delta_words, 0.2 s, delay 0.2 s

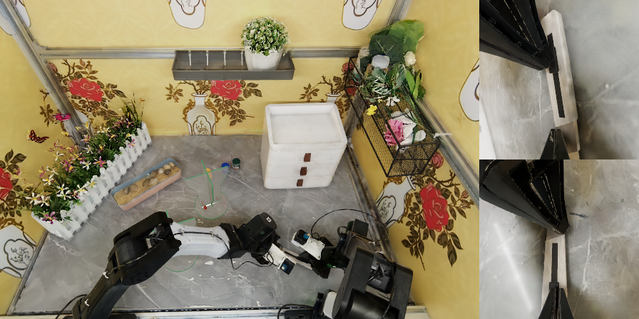R 205 867 329, -57 77 29, 45 0 89, 5. L 133 874 365, 66 72 21, -49 63 -60, 0. Camera 894, 0 76 64, 100 -1 0

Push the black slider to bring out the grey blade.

R right 15 up 11 near 1 tipaway 5 tipright 1 open 40 L left 2 up 11 near 1 tipnear 1
